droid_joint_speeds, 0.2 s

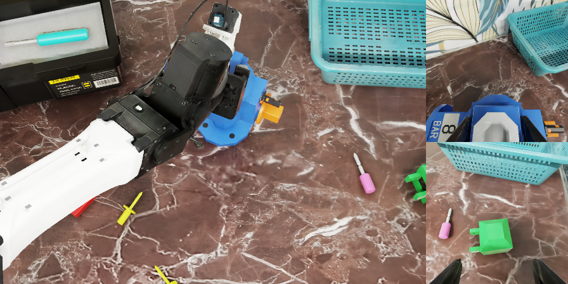R joints -39 49 21 -17 -36 -33, 248 -374 111, 80 11 -59, 15 -99 3, 75. L joints -41 105 79 -9 -14 -9, 428 -13 191, 75 -34 -56, -41 -91 0, 52. Camera 7 -2 857, 41 1 -91, 0 -100 -1

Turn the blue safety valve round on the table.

[0.00, 0.00, 0.00, 0.00, 0.00, 0.00, 0.19, 0.00, -0.03, 0.14, -0.21, 0.01, -0.01, 0.88]
